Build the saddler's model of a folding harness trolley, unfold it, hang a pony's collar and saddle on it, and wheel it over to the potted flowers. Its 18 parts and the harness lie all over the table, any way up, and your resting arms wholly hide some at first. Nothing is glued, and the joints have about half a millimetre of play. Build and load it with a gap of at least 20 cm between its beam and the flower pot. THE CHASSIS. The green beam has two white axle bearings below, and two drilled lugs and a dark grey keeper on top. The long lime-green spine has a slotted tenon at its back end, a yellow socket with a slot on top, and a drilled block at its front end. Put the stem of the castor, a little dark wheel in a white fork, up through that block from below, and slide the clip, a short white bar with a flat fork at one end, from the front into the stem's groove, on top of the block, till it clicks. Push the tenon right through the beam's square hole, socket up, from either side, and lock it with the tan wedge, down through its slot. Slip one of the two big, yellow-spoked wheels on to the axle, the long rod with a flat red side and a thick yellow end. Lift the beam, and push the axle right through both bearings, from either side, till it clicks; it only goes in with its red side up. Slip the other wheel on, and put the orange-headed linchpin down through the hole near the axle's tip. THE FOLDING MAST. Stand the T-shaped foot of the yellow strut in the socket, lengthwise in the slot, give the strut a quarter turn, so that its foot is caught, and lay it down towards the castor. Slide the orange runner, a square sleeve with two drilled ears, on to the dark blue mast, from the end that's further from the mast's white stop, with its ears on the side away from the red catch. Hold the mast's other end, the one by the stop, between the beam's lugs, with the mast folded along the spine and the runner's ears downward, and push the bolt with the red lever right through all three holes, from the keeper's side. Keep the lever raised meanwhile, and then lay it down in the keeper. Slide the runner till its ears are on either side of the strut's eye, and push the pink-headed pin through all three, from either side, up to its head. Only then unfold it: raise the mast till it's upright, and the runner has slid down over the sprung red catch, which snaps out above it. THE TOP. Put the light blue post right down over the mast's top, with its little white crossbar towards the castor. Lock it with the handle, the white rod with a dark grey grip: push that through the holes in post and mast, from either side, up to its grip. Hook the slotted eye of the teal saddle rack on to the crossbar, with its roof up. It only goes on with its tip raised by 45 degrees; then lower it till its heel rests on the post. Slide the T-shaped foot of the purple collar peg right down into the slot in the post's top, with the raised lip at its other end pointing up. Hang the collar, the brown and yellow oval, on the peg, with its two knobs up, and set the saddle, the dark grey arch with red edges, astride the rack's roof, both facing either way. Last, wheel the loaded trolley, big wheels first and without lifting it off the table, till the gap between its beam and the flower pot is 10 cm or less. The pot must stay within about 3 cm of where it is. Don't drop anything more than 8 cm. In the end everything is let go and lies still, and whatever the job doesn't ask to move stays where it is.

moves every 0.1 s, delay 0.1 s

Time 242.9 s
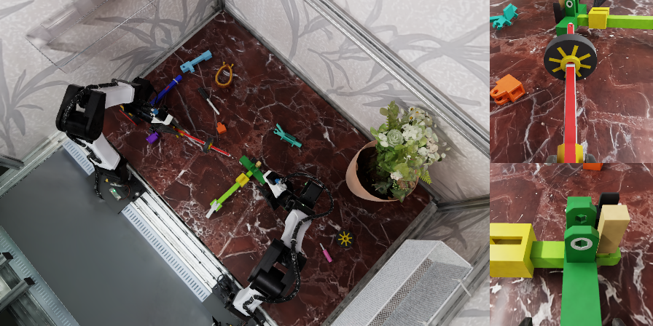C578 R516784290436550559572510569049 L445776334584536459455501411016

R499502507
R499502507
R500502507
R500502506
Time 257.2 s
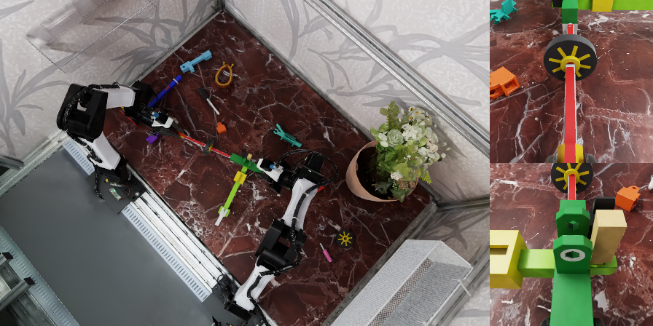C578 R512778300421549538543500590024 L444780333584535460457500410016

R502502498 L500502501
R501502498 L500501501
R501502498
R501502498
R501502498
R501502498
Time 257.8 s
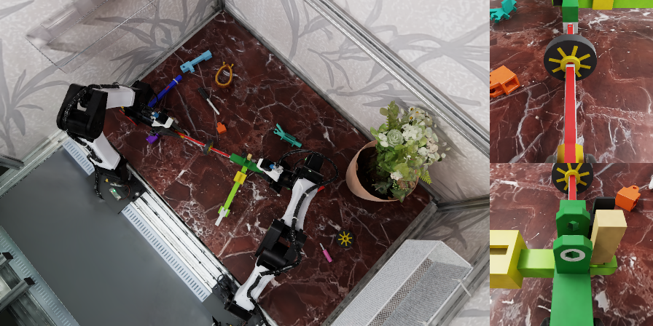C578 R512778300421549538543500590024 L444780333584536460457501410016

R501502499
R501502499
R501502499
R501502499
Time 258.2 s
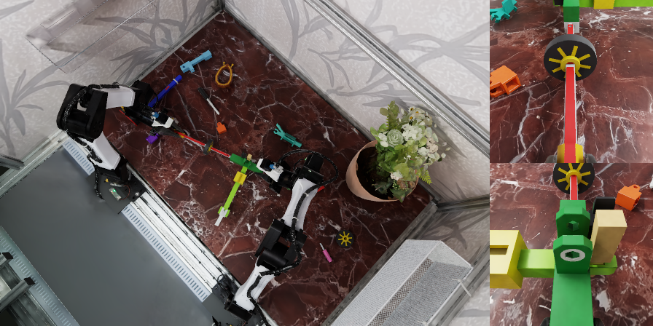C578 R512778300421549537543501590024 L444780333584536460457502410016

hold
hold
hold
hold
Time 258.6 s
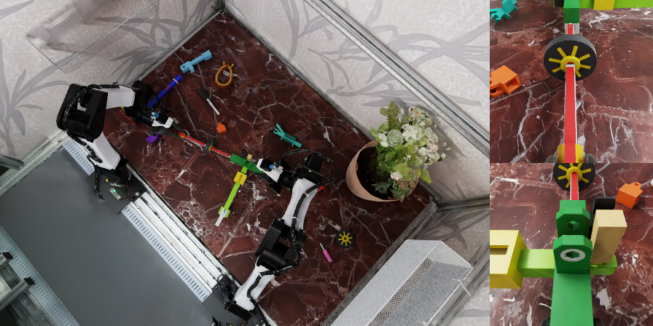C578 R512779299422550537543501590024 L444780333584536460457501410016

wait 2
L501502499
L502503497499501500490
L502505497
L502506496
L501507496498501500490
L502508495497501499490
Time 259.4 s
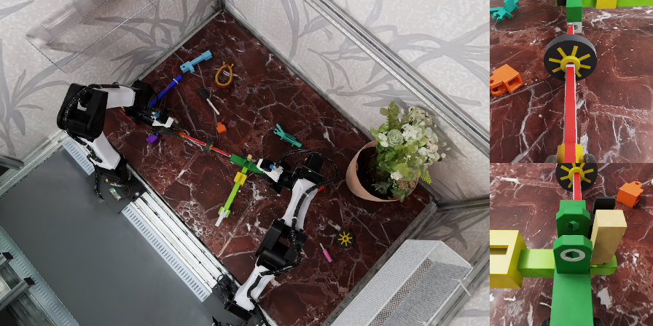C578 R512779299422550537543501590024 L445780334585536461457502410016

L501507494497501499490
L501505495
L501502495
L501501495
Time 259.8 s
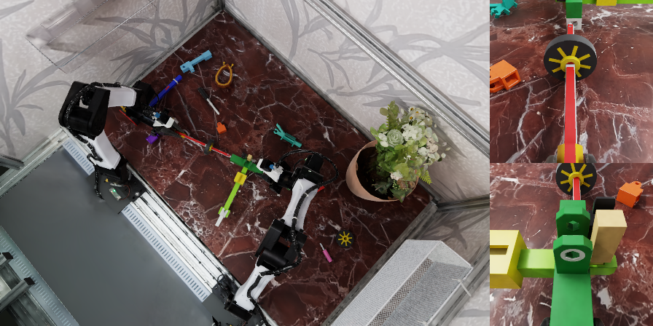C578 R512779299422550537543501590024 L445782334584536460457500410016

L501501495
L501501495
L501501495
L501500497
hold
L501498500
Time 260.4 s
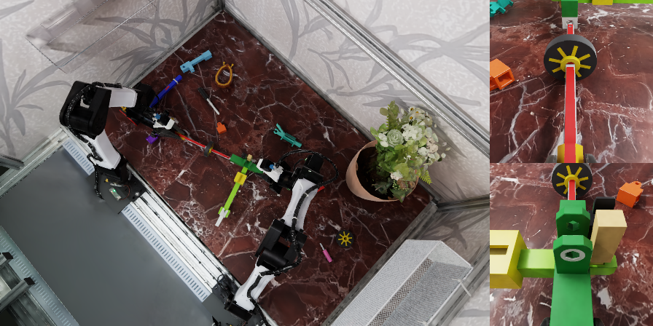C578 R512779299422550537543501590024 L445783332584536459456499410016

L501498501
hold
hold
hold
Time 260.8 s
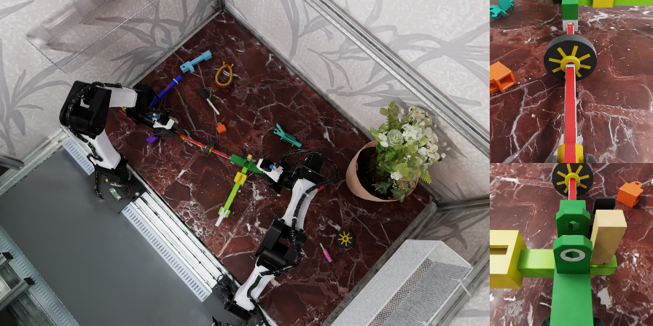C578 R512779299422550537543501590024 L445782332584535459456500410016

hold
hold
L500501500
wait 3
L501501500
L502501499
L503501499
L503500498
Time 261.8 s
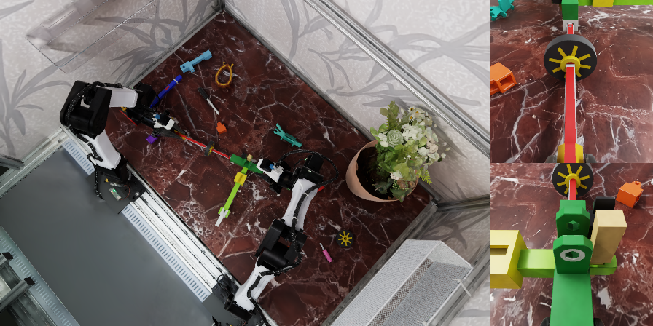C578 R512779299422550537543501590024 L445783332584535459456501410016

L503499499
L503498499
L503498499
L503497499
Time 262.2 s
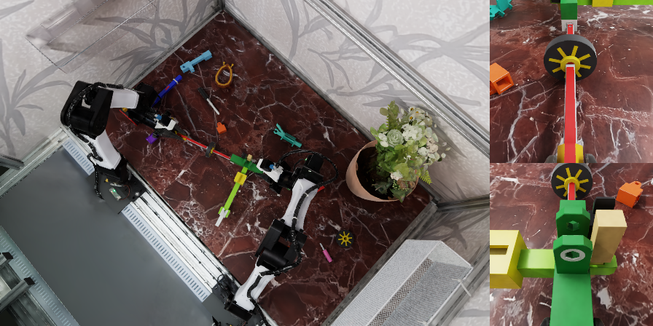C578 R512779299422550537543501590024 L446783332584534458456500410016

L502497499
L501497500
L500497500
L500496500
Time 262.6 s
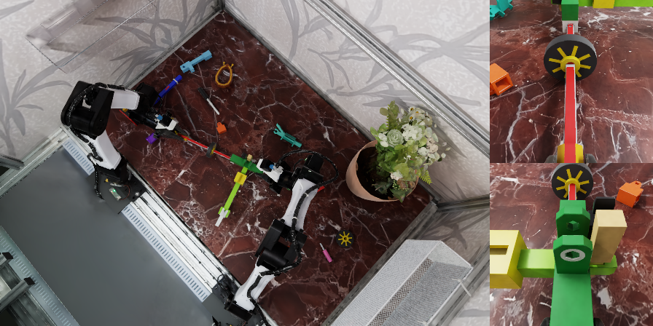C578 R512779299422550537543501590024 L447783331584534458456499410016

L500496500
L500497500
hold
hold
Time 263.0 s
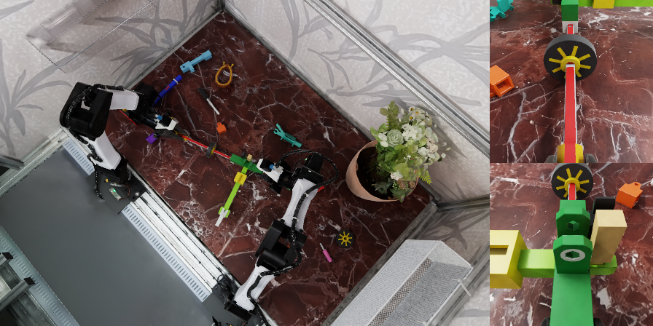C578 R512778299422550537543501590024 L447783331584534459456500410016

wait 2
L500500501
L500501502
L500501503499500499490
L500502503
L502502502
L505502499
L507502499499501499490
L508502498
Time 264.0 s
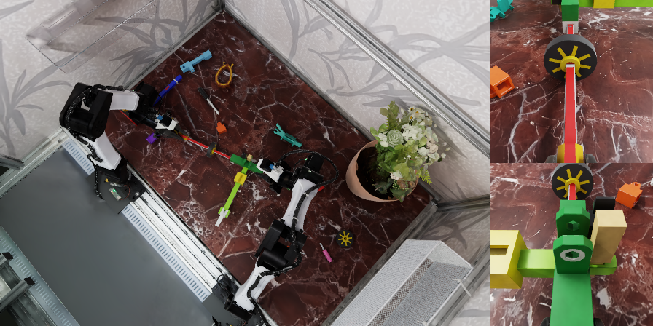C578 R512778299422550537543501590024 L447783331584534459456500410016

L507501498
L507501497
L507501497
L507500497
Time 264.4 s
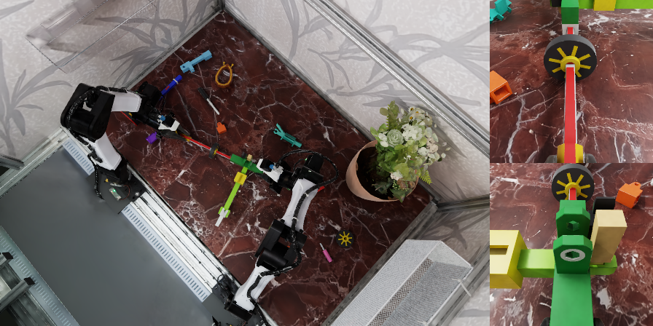C578 R512778299422550537543501590024 L449783331584534458455500410016

L505500498
L503500499
hold
hold
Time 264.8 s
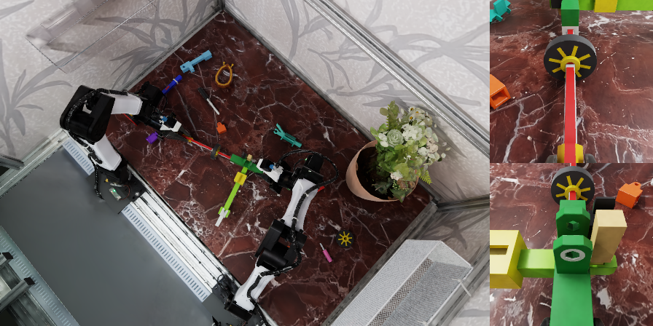C578 R512778299422550537543501590024 L451783330584534458456499410016

hold
hold
L500500501
L499500502
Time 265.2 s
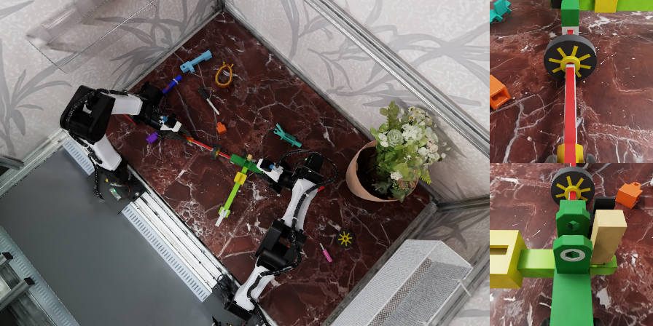C578 R512778299422550537543500590024 L451783330584534458456500410016

L501500500
L504500498
L506500497
L506500497
L506500497
L507500497
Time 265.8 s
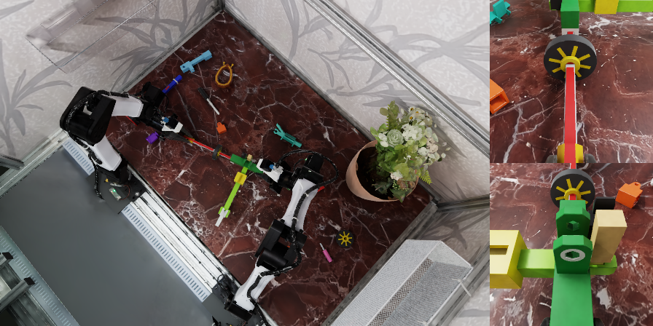C578 R512778299422550537543501590024 L452783329584533458456500410016

L507500497
L507499497
L507499498
L507499498
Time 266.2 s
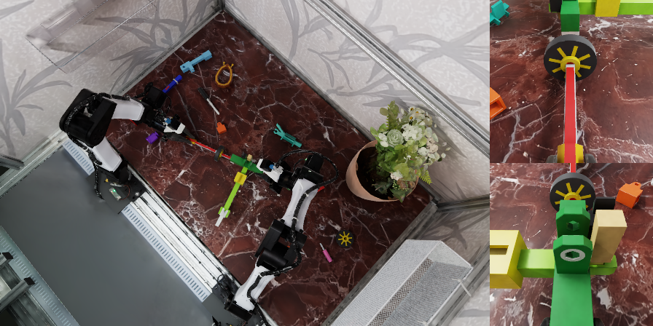C578 R512778299422550537543501590024 L454783328584533458456499410016

L507500498
L507500498
L507499498
L507499498
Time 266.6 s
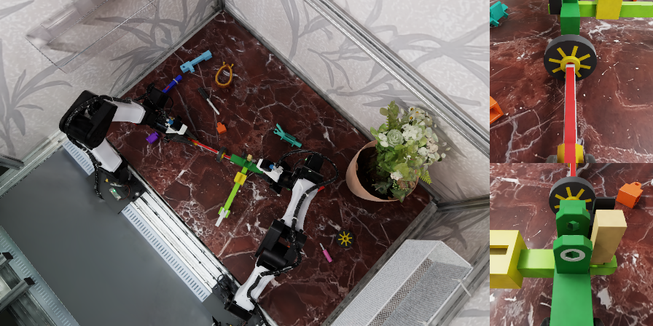C578 R512778299422550537543501590024 L456783327584533458456499410016

L505499499
L503500500
hold
hold
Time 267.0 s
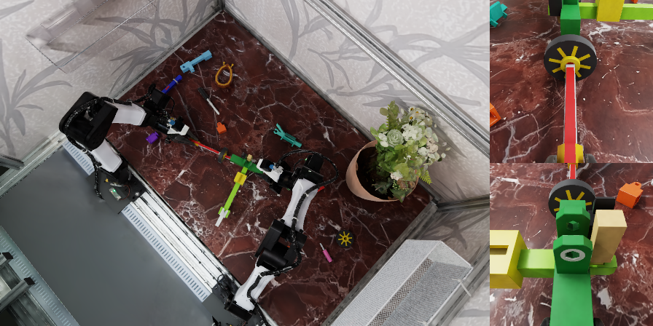C578 R512778299422550537543501590024 L457783326584533458456498410016

hold
hold
L500500500501500500490
hold
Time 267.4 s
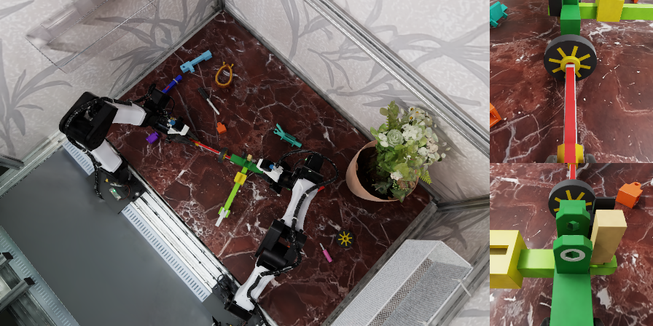C578 R512778299422550537543501590024 L457783326584533458456498410016

hold
L499500501
L499500502501500499490
L501500500
L504500498
L505500498
L507500497
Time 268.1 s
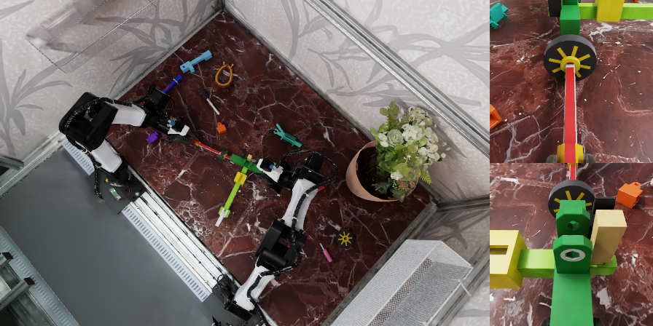C578 R512778299422550537543500590024 L458783326585533458456500410016

L507500497
L507500497
L507499497
L507499496
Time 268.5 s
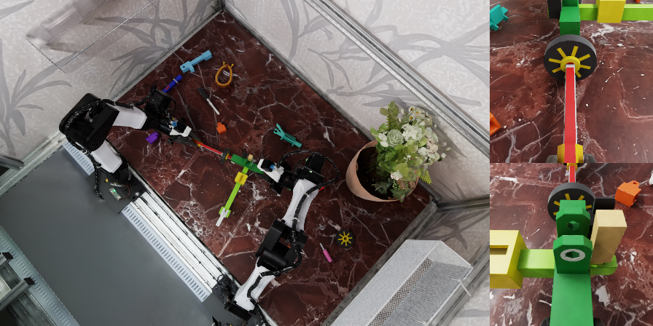C578 R513778299422550538544500590024 L460783326585533459456500410016

R498500501 L507499495
R498500501 L507499495
R498499501 L507499495
R498499501 L508499496
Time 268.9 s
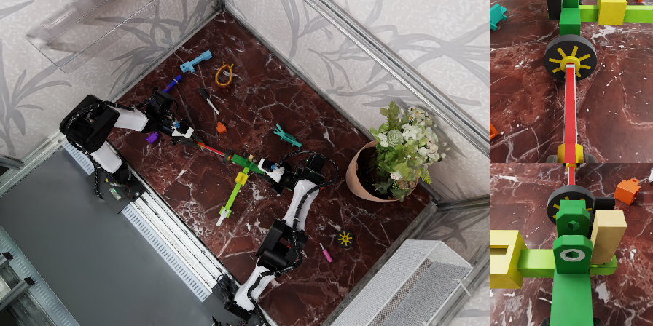C578 R513779299422550538544501590024 L461783325585534459457500410016

R498498501 L508498496
R499498501 L508498496
R500498501 L505499498
R500498501 L504499499
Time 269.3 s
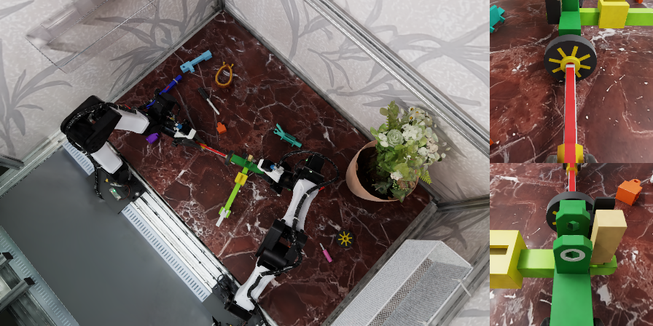C578 R513779299422550537544501590024 L463783324585534459456499410016

L502499500
L502499500
hold
hold
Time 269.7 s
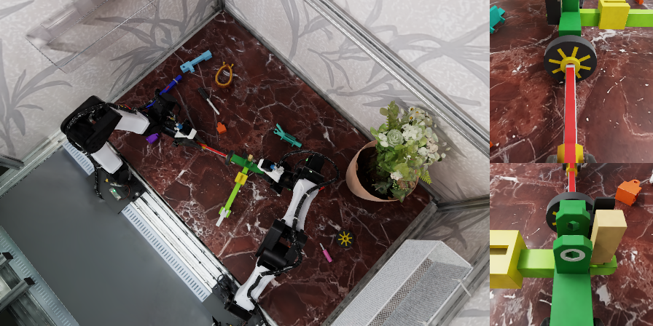C578 R513779299422550537544501590024 L464783323585534459457499410016

hold
hold
hold
hold
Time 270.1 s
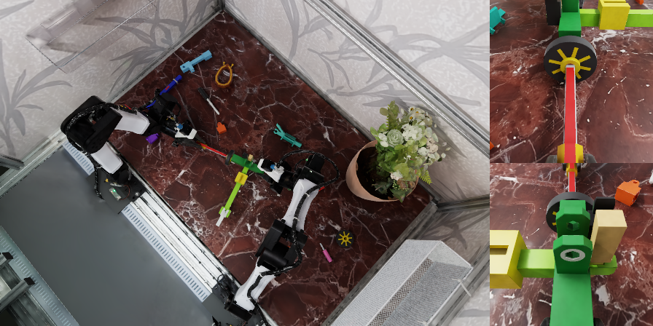C578 R513779299422550537544501590024 L464783324585534459457500410016

L500500501
L499500502
L499500502
L499501502
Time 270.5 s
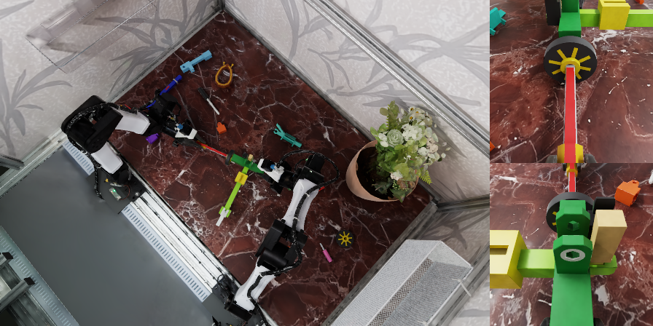C578 R513779299422550538544501590024 L464783324585533459456500410016

L499501503
L499500503
L500499502502501500490
L501497500504501500490
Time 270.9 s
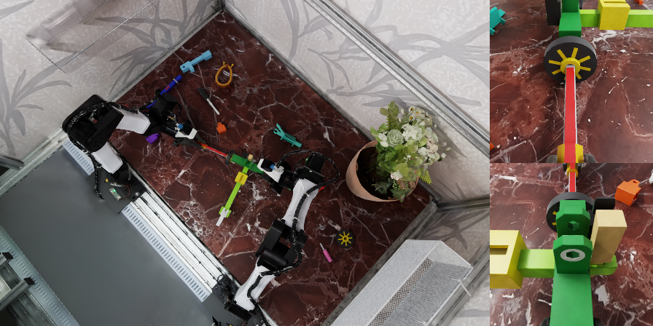C578 R513779299422550537544500590024 L464783324585533459456500410016

L501498499504500500490
L502499497504499499490
L502500497502498498490
L501501497499498499490
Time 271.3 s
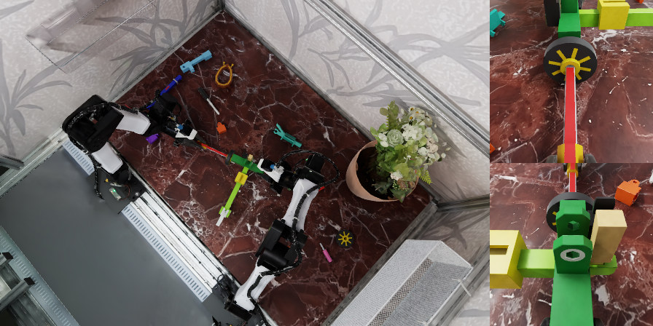C578 R513779299422551537544501590024 L464783323585533459456502410016

L502501500497499499490
L503501502495500500490
L503501503494502500490
L503499503493502501490
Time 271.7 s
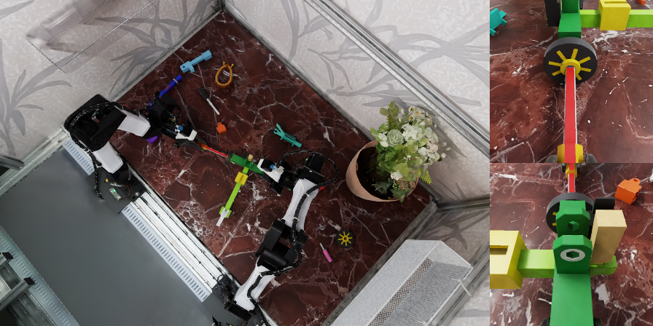C578 R513779299423551537544500590024 L465784323586532459457500410016

R499498500 L504497503495504502490
R498498500 L505494502498505503490
R498498500 L504494501502504502490
R498499499 L502495499505502501490
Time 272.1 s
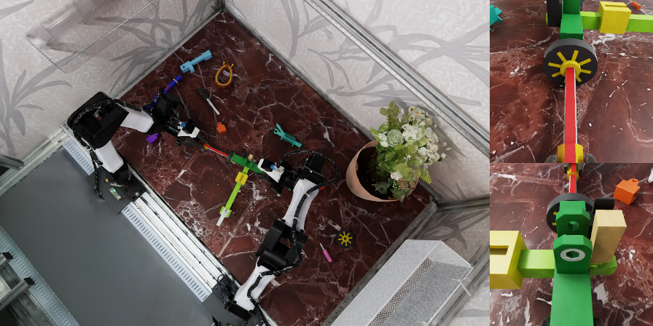C578 R513779299422551538544500590024 L466784324584532455454495411016

L500496498507499500490
L500495497508498500490
L500497497507497499490
L500499497506496498490
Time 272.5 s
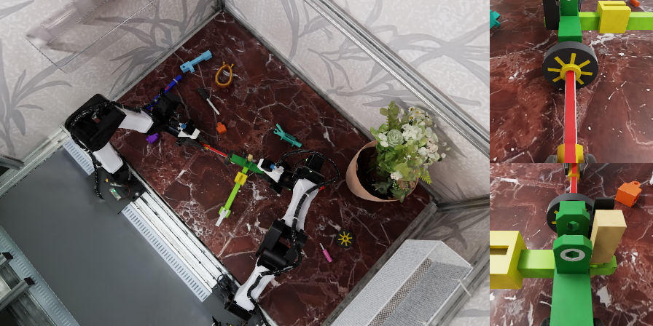C578 R512778299422550537544501590024 L466783323584533456454500411016

R503501501 L501502498502496498490
R503501501 L501502499500496499490
R503501501 L502502502497498500490
R503501501 L503502504495499500490
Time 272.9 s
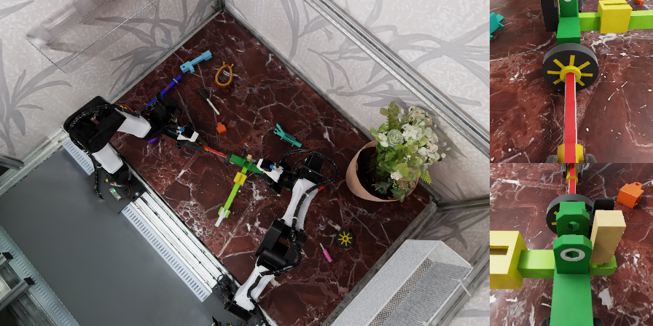C578 R512778299421550537543502590024 L466783322586532459457502410016

R503501500 L503502504494501500490
R502500500 L503501504493502501490
L504498503496503502490
L504495502497504503490
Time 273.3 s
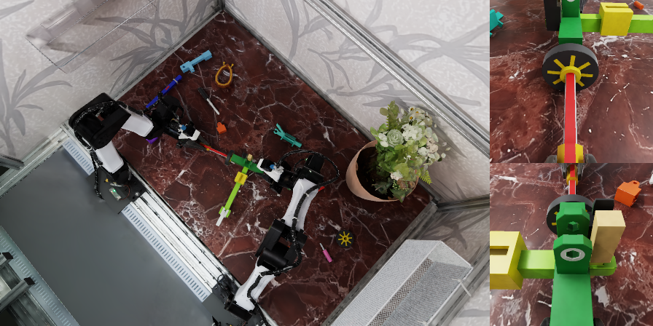C578 R513779299422550538544500590024 L467784322585531457456498410016

L503495501500504502490
L502496500501502501490
L500497499
L500498499503500500490
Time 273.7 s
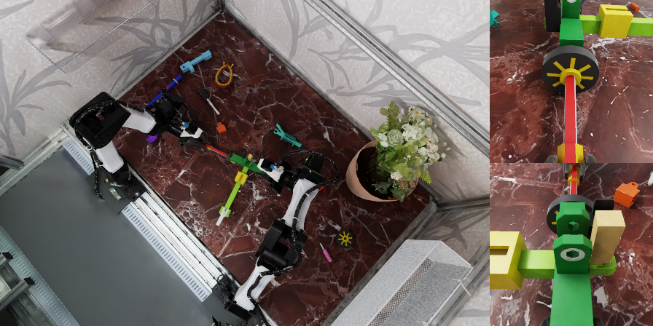C578 R513778300422550538544500590024 L468784323583531455454495412016

L500498498503499500490
L499498498504499499490
L500498499504498499490
L500498500504497499490
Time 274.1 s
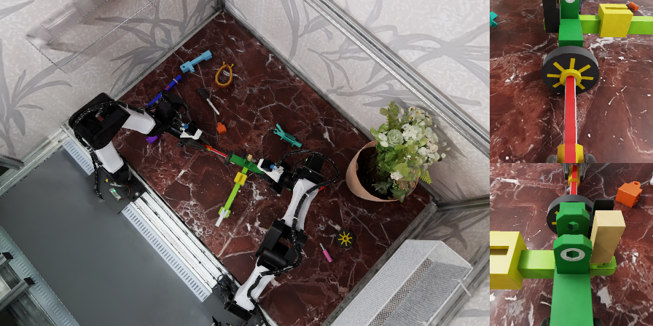C578 R513778299422550537544502590024 L468784322583532455453497412016

R502501501 L501498500503498500490
R502501501 L501498501502498500490
R501500501 L501498501
R501501501 L501498501
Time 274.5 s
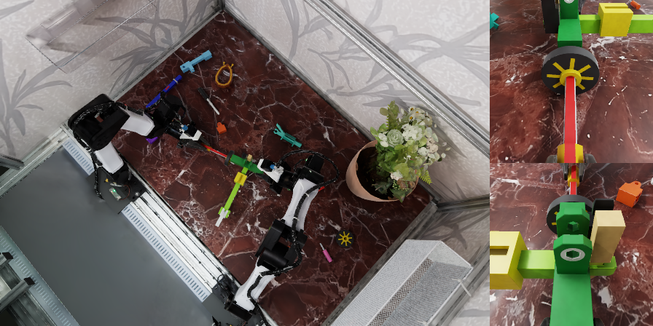C578 R512778299421550537544502590024 L468783322584532456454498411016

R501501501 L501498502
R501500501 L500499501
L500499501
hold
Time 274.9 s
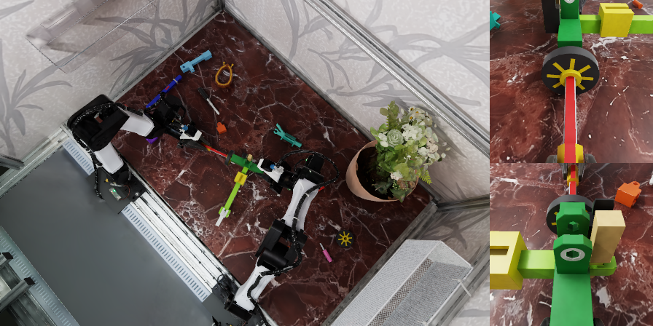C578 R513778299422550537544501590024 L468783322584532457455499411016

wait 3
L500500501
L499501502500499499490
L499501502
L499501502
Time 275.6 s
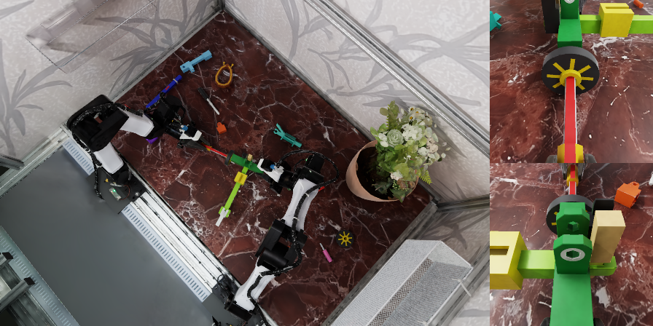C578 R513778299422550538544501590024 L468783322585532458455499410016

L500502502499499498490
L500502502
L502502500
L505501497498501499490
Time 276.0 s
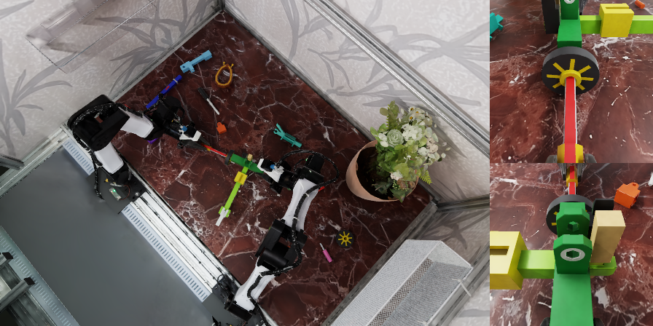C578 R513778299422549538544500590024 L468783322585532458456500410016

L504501496
L505500496
L507500496
L506499496
